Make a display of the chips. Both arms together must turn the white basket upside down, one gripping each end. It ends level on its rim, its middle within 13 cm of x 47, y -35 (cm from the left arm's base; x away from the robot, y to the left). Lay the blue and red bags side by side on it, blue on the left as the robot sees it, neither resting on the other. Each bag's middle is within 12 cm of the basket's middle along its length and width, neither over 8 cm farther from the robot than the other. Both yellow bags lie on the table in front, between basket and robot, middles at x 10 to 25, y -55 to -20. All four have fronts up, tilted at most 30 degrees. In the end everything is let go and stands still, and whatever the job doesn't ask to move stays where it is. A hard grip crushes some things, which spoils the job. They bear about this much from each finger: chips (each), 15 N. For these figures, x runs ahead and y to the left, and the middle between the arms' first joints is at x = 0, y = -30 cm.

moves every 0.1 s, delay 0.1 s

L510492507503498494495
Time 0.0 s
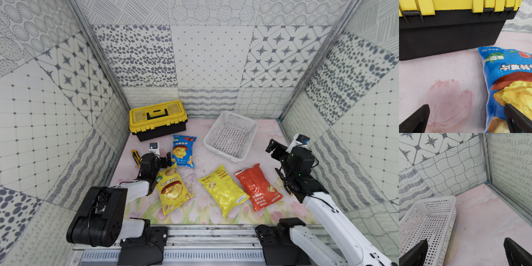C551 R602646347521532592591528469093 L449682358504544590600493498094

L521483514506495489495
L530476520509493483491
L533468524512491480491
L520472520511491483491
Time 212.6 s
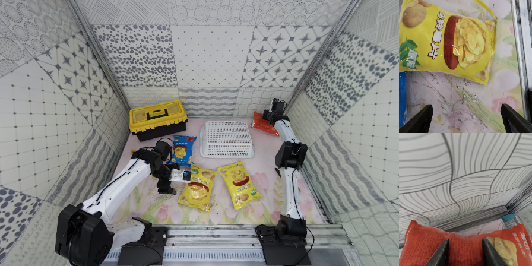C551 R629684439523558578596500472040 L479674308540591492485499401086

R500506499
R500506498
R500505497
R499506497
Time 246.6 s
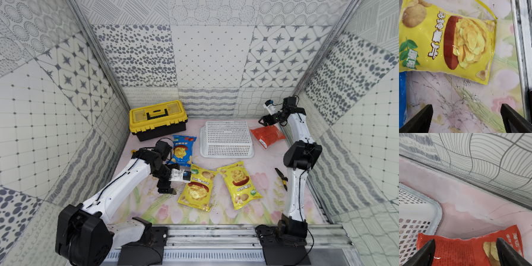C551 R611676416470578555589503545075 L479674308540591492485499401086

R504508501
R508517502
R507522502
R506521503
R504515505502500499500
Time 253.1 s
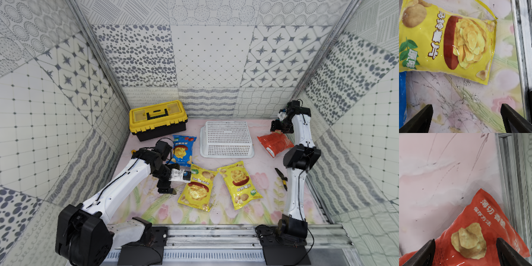C551 R632687398503596528599502483075 L479674308540591493485499401086

R502501500
R501498500
hold
hold
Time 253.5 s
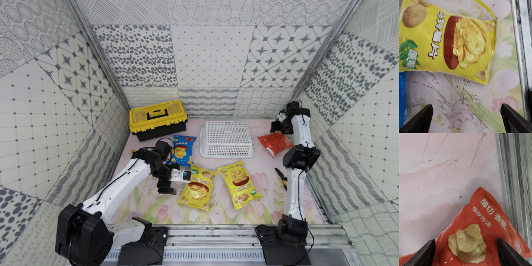C551 R632688398504596527598501483075 L479674308540591493485499401086

hold
R501500503500500500500
R502500505502500499500
R501500505
R501500505
R501500504
R501500504
R501500504
R501500504
R500500503
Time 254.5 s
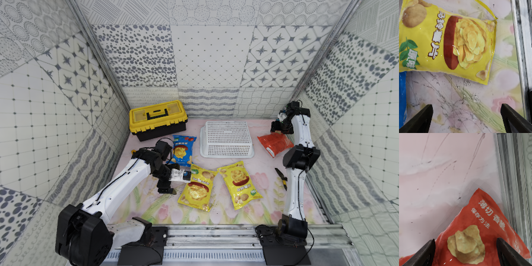C551 R633688399504596528598501483075 L479674308540591493485499401086

hold
hold
hold
hold
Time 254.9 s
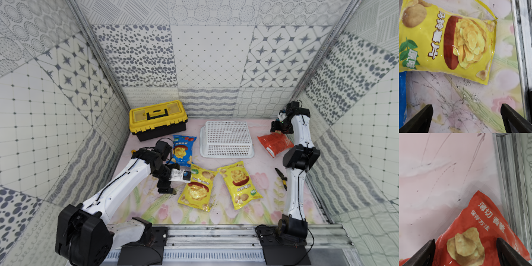C551 R633688399505596528598501483075 L479674308540591493485499401086

hold
R498500502501498501500
R493498507504492502500
R487495514508485504500
R479492521513476505500
R472489523517468506500
R466488519519464506500
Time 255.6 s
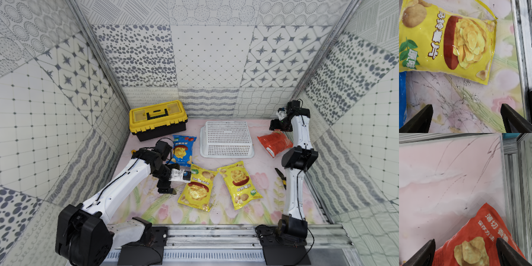C551 R630685406497591541600504498075 L479674308540591493485499401086

R462487512519462505500
R464482510522464503500
R468481507523468502500
R475484503521476501500
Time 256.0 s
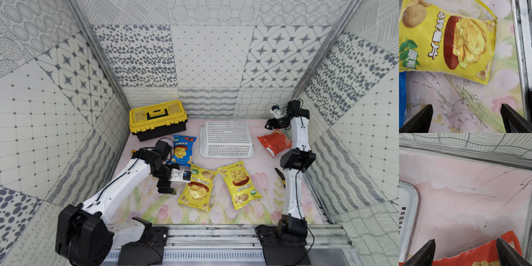C551 R622684409480587546596508528075 L479674308540591493485499401086

R482488501517485501500
R488490499514491501500
R490491498513495500500
R492493498511497500500
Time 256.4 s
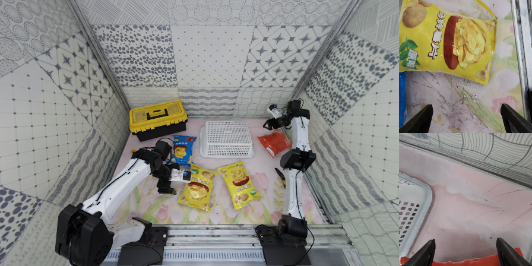C551 R618682410471583548590507542075 L479674308540591493485499401086

R494494497510499500500
R495495497509501499500
R496496496509502499500
R497496496509502499500
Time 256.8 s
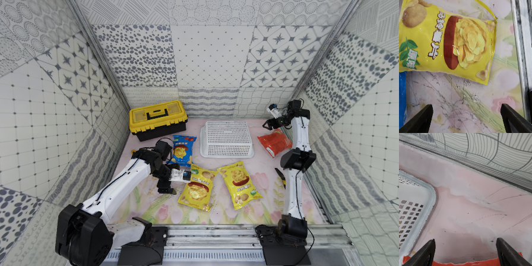C551 R617681410469582549589507545075 L479674308540591493485499401086

R497497496509502499500
R497497496509502499500
R497497496509502499500
R497497496509502499500
R497497496509502499500
R497497496509502499500
R497497496509502499500
R497497496509502499500
R502496504501501500500
R503496508
R502499504501501499500
R500502500502501499500
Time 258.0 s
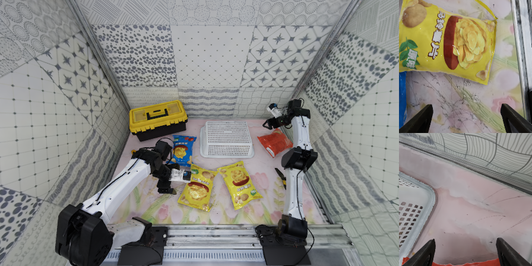C551 R618680411469581549589507545075 L479674308540591493485499401086

R500505500500500499500
R499513497
R498530493491500502500
R499536492490500502500
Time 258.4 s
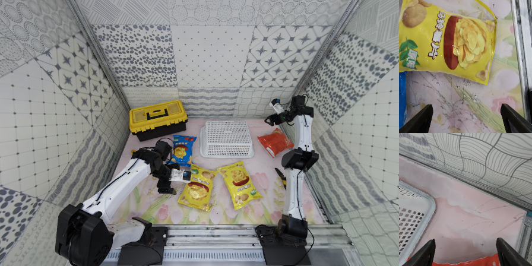C551 R618672413471577557589500545075 L479674308540591493485499401086

R499535494491500502500
R499534495491500502500
R499528496493500501500
R500516497495500500500
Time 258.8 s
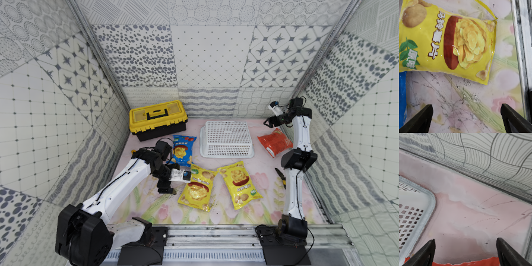C551 R618677412470579553589504545075 L479674308540591493485499401086

R500509498
R500506499
R500496501
R500492502
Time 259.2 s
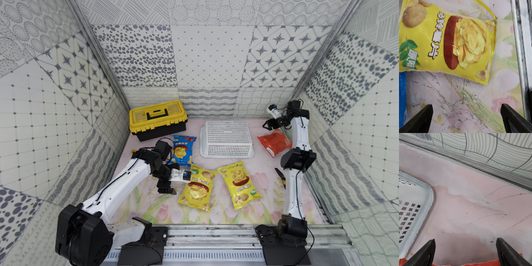C551 R618683411469582548589507544075 L479674308540591493485499401086

R500492502
R500492502
R501492502
R501492501
R500493501
R499494500
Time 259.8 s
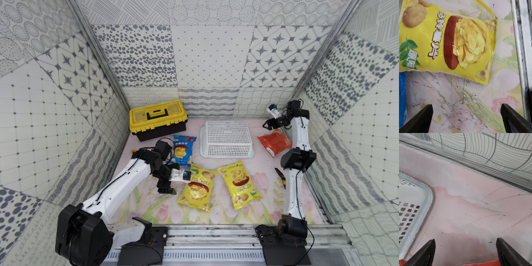C551 R618682411470582549589507544075 L479674308540591493485499401086

R500493500
R500494500
R500494500
R500495500
R500497500
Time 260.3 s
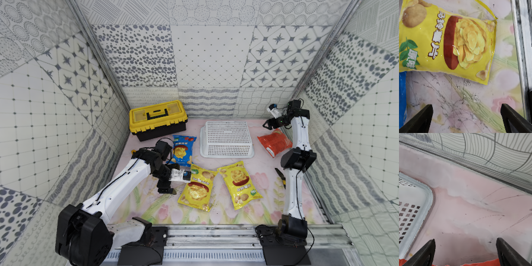C551 R618681411470582550589506545075 L479674308540591493485499401086

hold
R499504499
R500506499
R500505499
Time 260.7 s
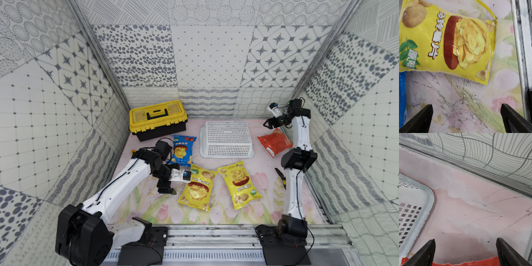C551 R618679411470581551589505545075 L479674308540591493485499401086

R500504501
R501504503
R501503504
R502495507503500500500
R502492509505500499500
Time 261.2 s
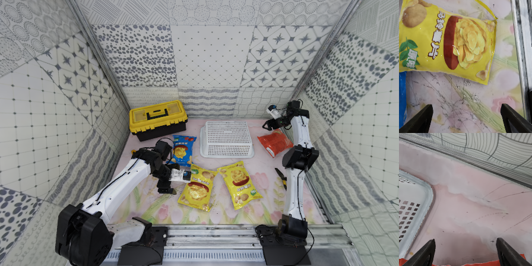C551 R618684411469583547589508544075 L479674308540591493485499401086

R502494508504500500500
R501498507
R501502505
R500502504
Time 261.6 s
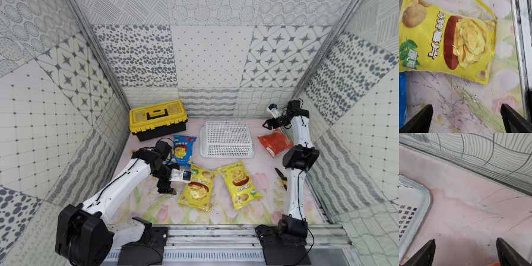C551 R619683413470581550589505545075 L479674308540591493485499401086

R499502503
R499502502
R499503501
R499503501
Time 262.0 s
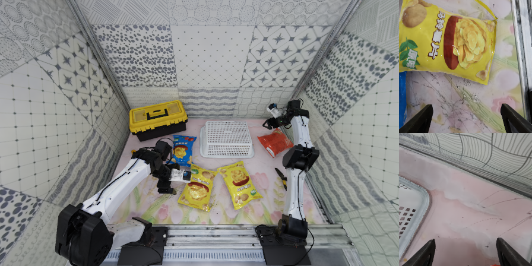C551 R619682413470581551589505545075 L479674308540591493485499401086

R499502501
R499501501
hold
hold
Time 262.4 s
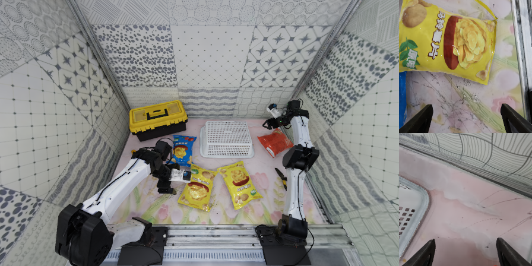C551 R619683413470581551589505545075 L479674308540591493485499401086

hold
R499504501
R500508501
R500512501
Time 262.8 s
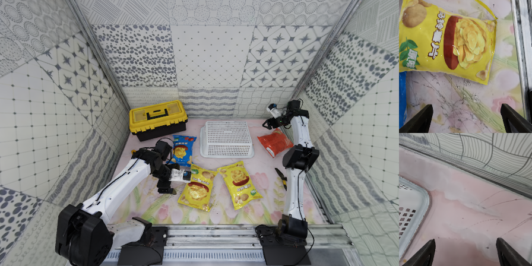C551 R619683414470580551589505545075 L479674308540591493485499401086

R500515501
R499518498
R499521495
R499517494
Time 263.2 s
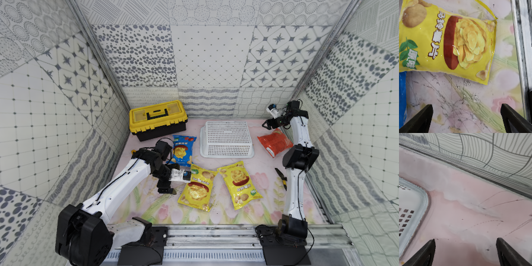C551 R618686413469581549589507545075 L479674308540591493485499401086

R498498497504501498500
R501474510512501495500
R499474508511501494500
R500480505509502494500
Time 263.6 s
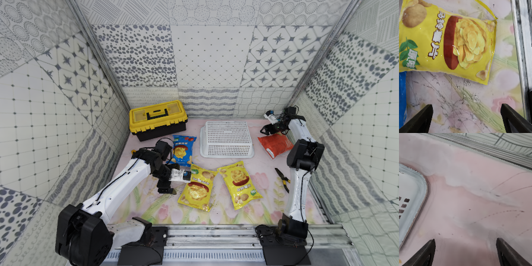C551 R617693409468583546589509545075 L479674308540591493485499401086

R500488504506502495500
R500493504504502496500
R501493505503502497500
R501492504502502497500
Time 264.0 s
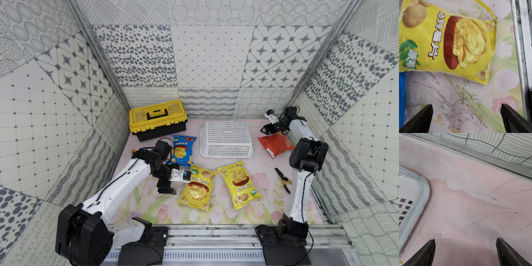C551 R617691409470581550589505545075 L479674308540591493485499401086

R501491503502502497500
R501491503502501497500
R500491502
R500493502
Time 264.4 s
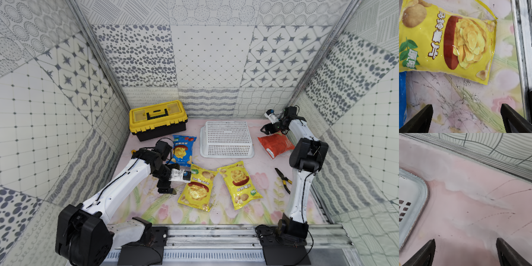C551 R617690410472581552590503544075 L479674308540591493485499401086

R501496501
hold
hold
hold
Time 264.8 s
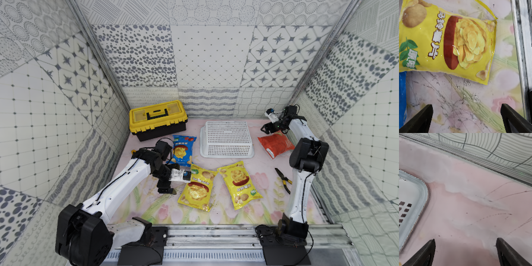C551 R617689410473581552590502544075 L479674308540591493485499401086

R501503500497500499500
R501506499494500498500
R501509498493500498500
R501523494491500499500
R501538487487501500500
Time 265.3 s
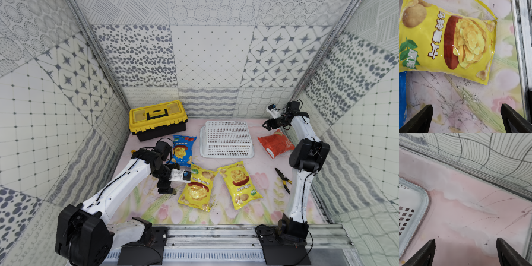C551 R618681412476580555590498543075 L479674308540591493485499401086

R504543484486501500500
R507537484487503500500
R511531483489506499500
R514529483490508500500
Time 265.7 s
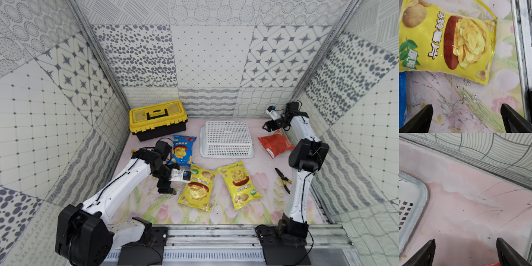C551 R619685409478584550591500541075 L479674308540591493485499401086

R515526482490510500500
R515513487494512500500
R518503492497514499500
R519498494498516499500
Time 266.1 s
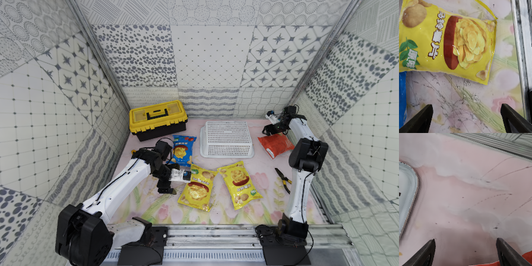C551 R620692404481588543594503534075 L479674308540591493485499401086

R519498496499516499500
R516501496499515499500
R515504495498514500500
R515505494498515500500
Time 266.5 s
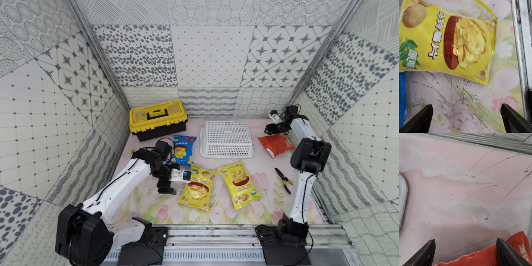C551 R624690404489589545598502519075 L479674308540591493485499401086

R515504494498514500500
R512504494498511500500
R510504496498507500500
R508505496498504500500
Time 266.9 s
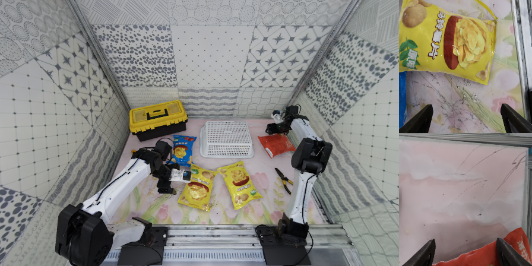C551 R626690403494589545599502510075 L479674308540591493485499401086

R507505496498503500500
R506505496
R506505496
R505505496
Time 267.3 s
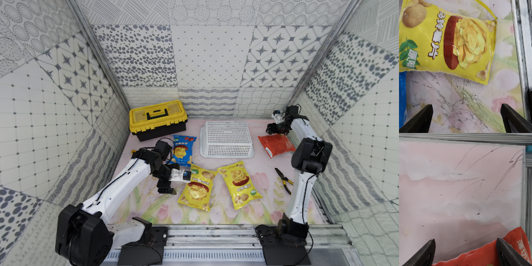C551 R627690403495589545600502508075 L479674308540591493485499401086

R504505497
R501505497
R499505498
R498504498
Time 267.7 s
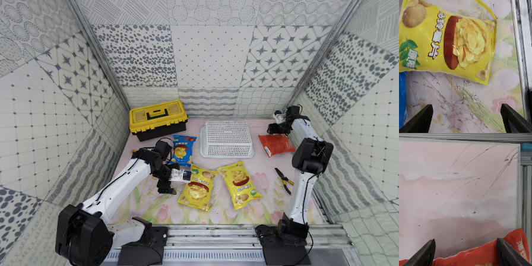C551 R628690403496589545600501507075 L479674308540591493485499401086

R498504498
R498504498
R498504498
R499502499
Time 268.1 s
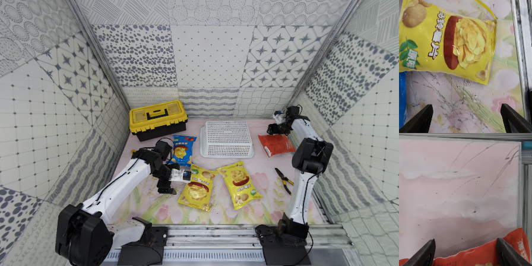C551 R628691402496589545600502507075 L479674308540591493485499401086

hold
hold
R497501499
R496502498499500500500
R496503496498502500500
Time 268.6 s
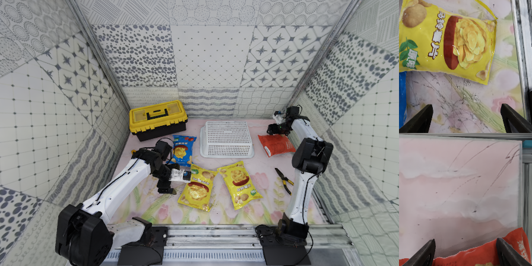C551 R628691402495590544600502507075 L479674308540591493485499401086

R497501496498503500500
R498498496498504500500
R497497496498505500500
R499496495498507499500
